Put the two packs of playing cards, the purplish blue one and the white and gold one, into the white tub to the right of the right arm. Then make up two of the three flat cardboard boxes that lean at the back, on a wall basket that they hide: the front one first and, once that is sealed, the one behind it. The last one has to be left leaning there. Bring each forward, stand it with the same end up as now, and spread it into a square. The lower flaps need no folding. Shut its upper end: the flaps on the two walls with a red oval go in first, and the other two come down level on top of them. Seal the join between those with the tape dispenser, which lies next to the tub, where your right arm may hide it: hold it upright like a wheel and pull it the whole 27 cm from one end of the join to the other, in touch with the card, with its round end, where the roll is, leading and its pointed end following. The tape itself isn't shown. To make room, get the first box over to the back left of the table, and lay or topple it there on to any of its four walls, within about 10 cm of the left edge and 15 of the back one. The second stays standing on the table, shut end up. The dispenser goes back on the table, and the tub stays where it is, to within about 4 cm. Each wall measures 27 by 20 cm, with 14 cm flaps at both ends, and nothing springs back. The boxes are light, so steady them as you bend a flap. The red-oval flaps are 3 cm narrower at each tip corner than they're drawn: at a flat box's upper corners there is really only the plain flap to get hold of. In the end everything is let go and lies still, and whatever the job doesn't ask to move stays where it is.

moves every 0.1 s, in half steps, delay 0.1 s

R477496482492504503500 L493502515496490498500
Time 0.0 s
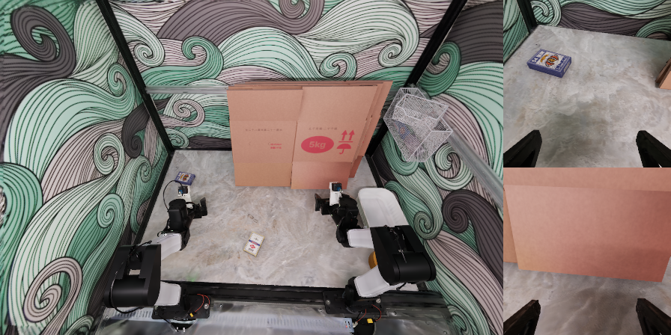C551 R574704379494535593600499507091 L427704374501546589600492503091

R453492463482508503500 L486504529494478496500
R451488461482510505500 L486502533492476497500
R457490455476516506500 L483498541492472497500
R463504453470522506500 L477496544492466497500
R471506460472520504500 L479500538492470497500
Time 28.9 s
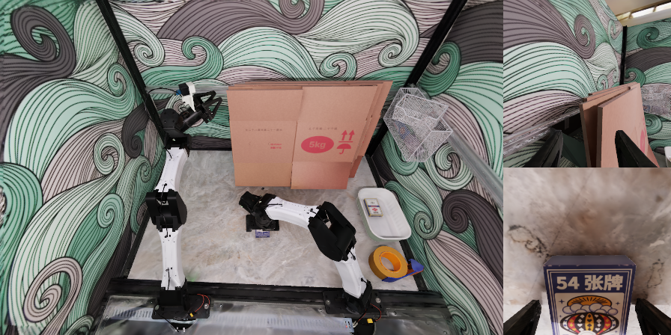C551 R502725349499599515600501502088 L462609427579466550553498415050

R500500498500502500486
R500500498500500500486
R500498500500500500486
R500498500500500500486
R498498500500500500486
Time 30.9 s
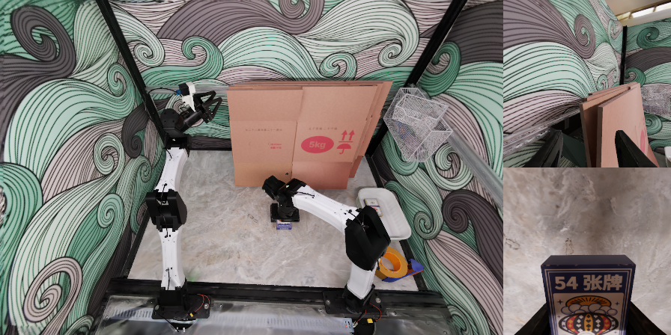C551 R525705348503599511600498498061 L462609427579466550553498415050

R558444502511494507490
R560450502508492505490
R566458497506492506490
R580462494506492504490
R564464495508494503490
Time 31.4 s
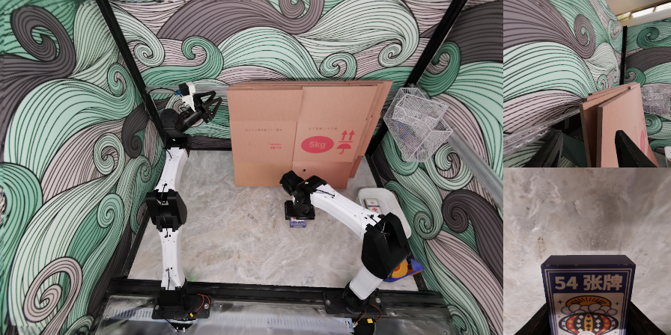C551 R539700349502599511600499497061 L462609427579466550553498415050

R562464498508492503490
R564470499508490503490
R580474496508492503490
R562474498510492503490
R560472498510490503490
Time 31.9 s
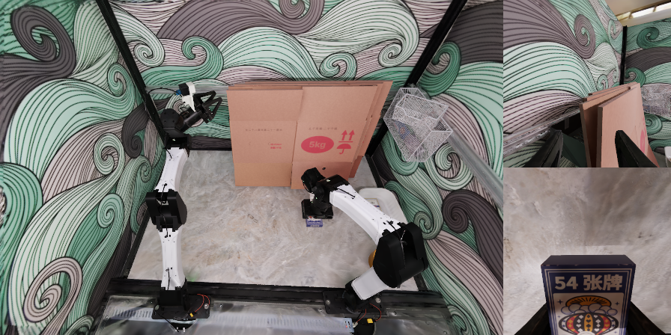C551 R555698348502599510600498495061 L462609427579466550553498415050

R562476500510488503490
R578480500510490503490
R560480502510492501490
R556478502512490501490
R558478504512488501490
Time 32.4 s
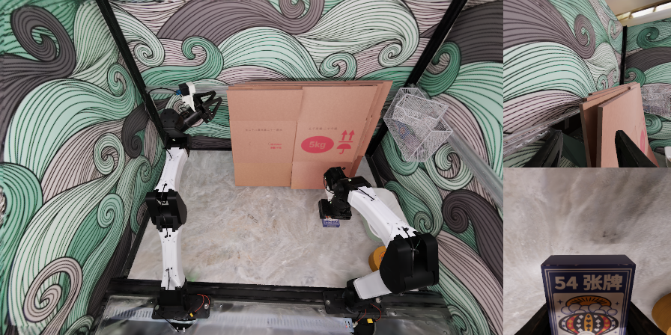C551 R569698347502599510600498495061 L462609427579466550553498415050

R578480502512490503490
R560478504512492501490
R556480502512488501490
R558480502512486501490
R576480503512488501490
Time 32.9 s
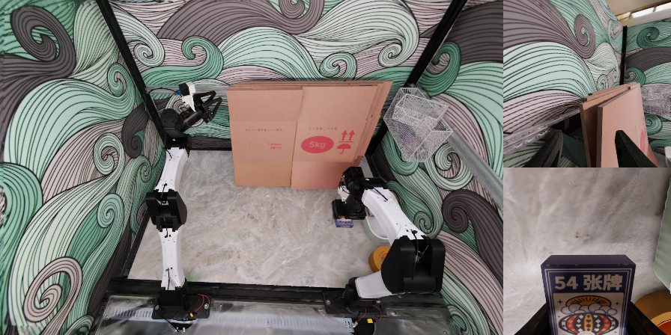C551 R582698347501600510600499495061 L462609427579466550553498415050

R560480504512490499490
R557480506512488499490
R559480508512488499490
R575480509512490499490
R561480512510490499490
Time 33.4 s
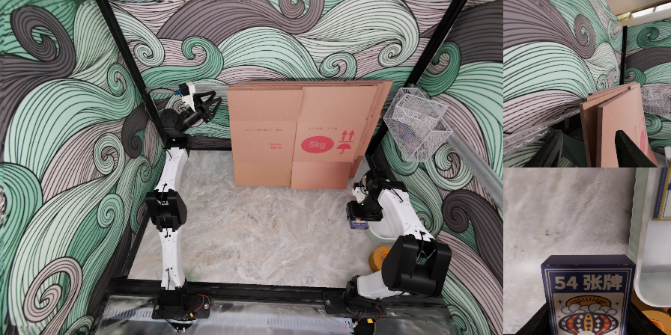C551 R597698345501600509600499494061 L462609427579466550553498415050

R559480518512488499490
R566478521512488499490
R578478521512490499490
R561478518512490497490
R559484518512488497490
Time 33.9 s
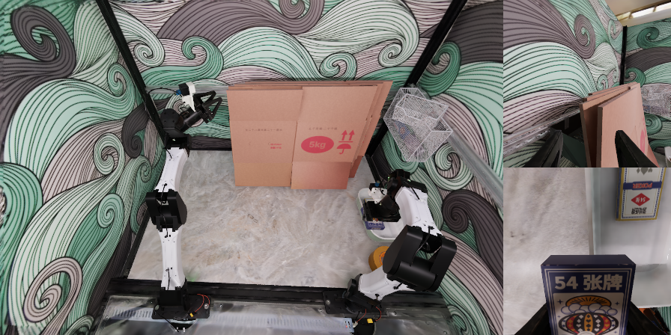C551 R612699345501600509600500493061 L462609427579466550553498415050

R563488518512488497490
R582492520512490499490
R565490517514492497490
R549508519514490497490
R540528521514490495490
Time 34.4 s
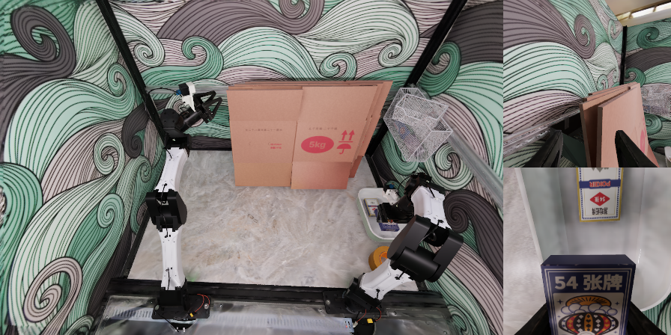C551 R625701344501600509600500493061 L462609427579466550553498415050

R531532520512490497490
R523550516510494497490
R515550517512494497490
R509550517512494497490
R509530519512494497490
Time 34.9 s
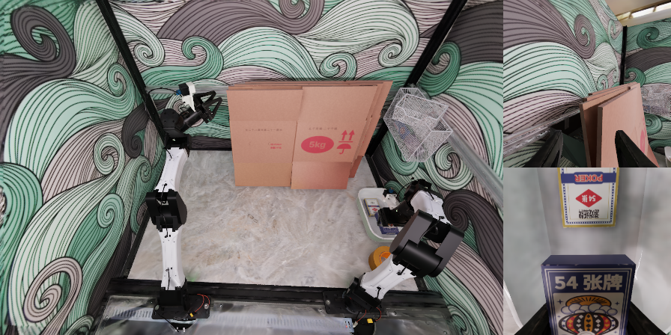C551 R629712344500600509600500496061 L462609427579466550553498415050

R510522521514496497490
R510516521514496495490
R505518518512496497490
R503518516510496499490
R503514516510496499490
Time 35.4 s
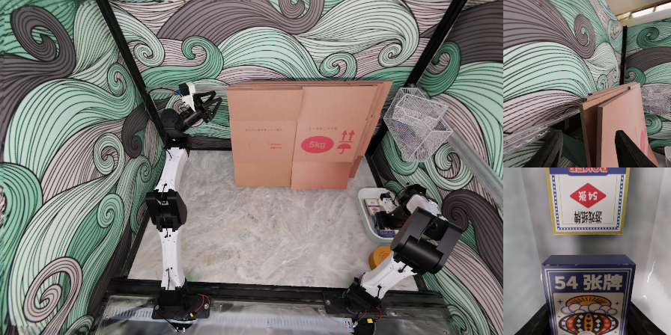C551 R630719345501600510600499497061 L462609427579466550553498415050

R503510516510496499490
R503510516510496499490
R503510516510496499490
R501508514510496499490
R501502512510496499490
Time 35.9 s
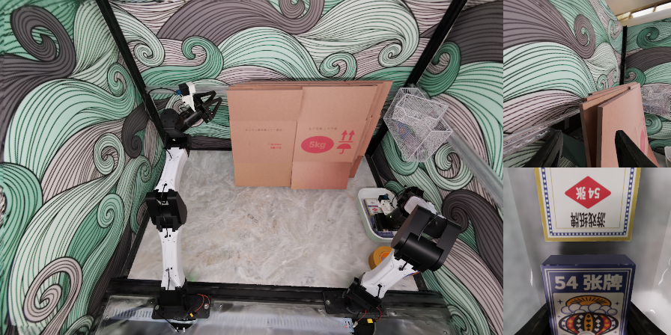C551 R630723345501599510600499497061 L462609427579466550553498415050

R501496512510498499490
R501492514508498499490
R501492512508498499490
R501492512508498499490
R501490512508498499490
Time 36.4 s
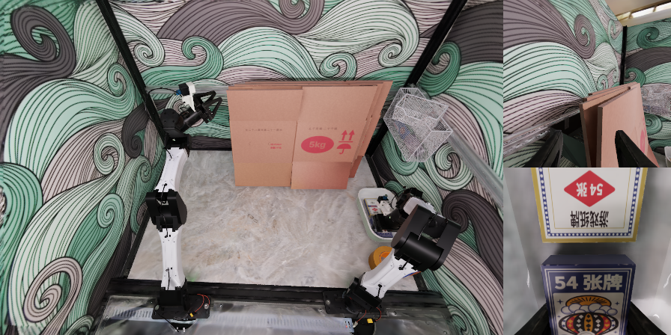C551 R630724345501599510600499497061 L462609427579466550553498415050

R501492510508498499490
R501492508506498500490
R500492504
R502492502
R502492502
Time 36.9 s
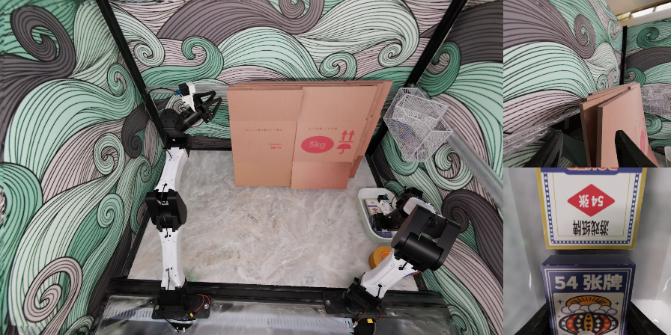C551 R630724346500599513600500498061 L462609427579466550553498415050

R502492500
R502494502
R500494502
R500494500
hold
hold
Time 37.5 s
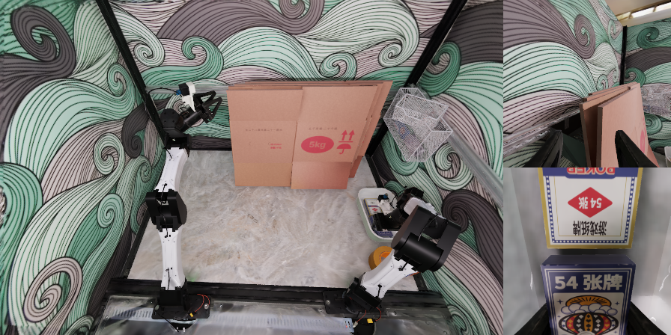C551 R630723346501599514600499498061 L462609427579466550553498415050

hold
hold
hold
R500502500500500500516
R500502500500500500516
R500502500500500500512
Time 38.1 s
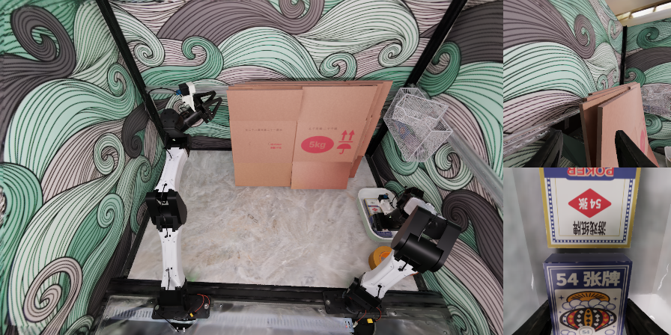C551 R630722347501599514600499498069 L462609427579466550553498415050

R498506498
R498506496
R498506496
R498476496
R498446496
R498418498
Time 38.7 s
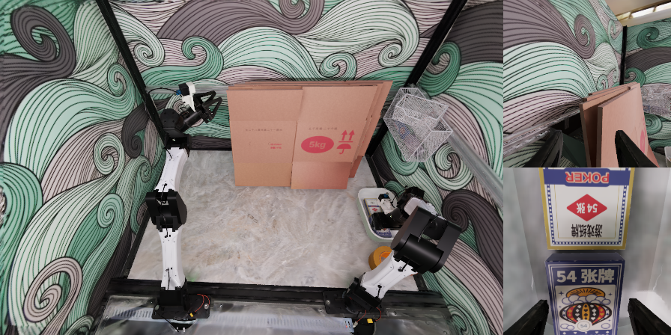C551 R630721347502599515600499498075 L462609427579466550553498415050

R502398506
R498394506504500500500
R492404503
R489420521510502505493
R489430541522504504493
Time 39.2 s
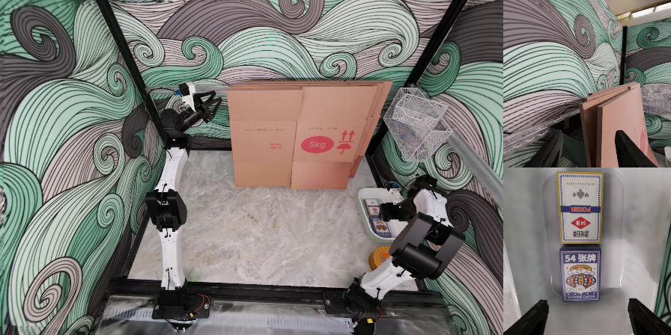C551 R632703349504598519600496498074 L462609427579466550553498415050

R491448543522504504500
R490460561532504504493
R494464581542504501493
R491464597550504500489
R489464603556504500493
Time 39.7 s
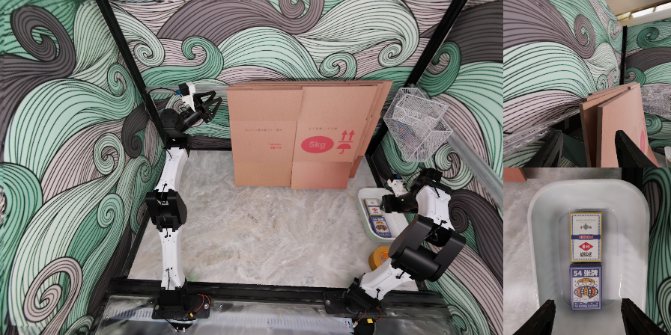C551 R630696358502594534600499496061 L462609427579466550553498415050

R487460605558502502489
R487454603558500504493
R485444601560498504489
R481436600562496504493
R472428592563492506489
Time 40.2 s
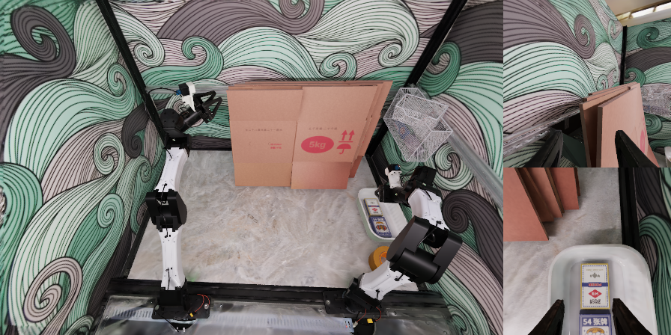C551 R627693373500580560600503497044 L462609427579466550553498415050

R470420588563490506493
R466414581563486506489
R461410573563484506493
R452406564561480506489
R448402556561478506493
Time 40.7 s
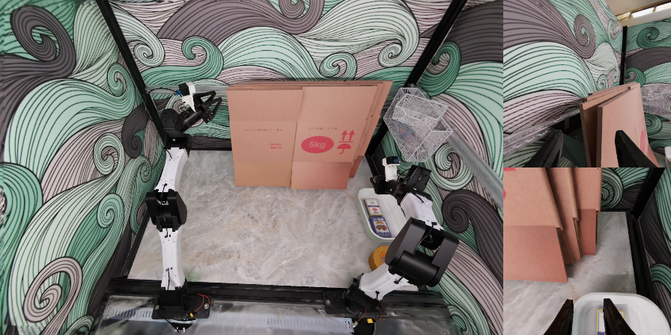C551 R621684386492557582600507505027 L462609427579466550553498415050

R443398546560476504489
R439398538558474504492
R438402527554474502490 L522498502
R443408518550474502494 L540496505
R451418510544478501500 L551494506
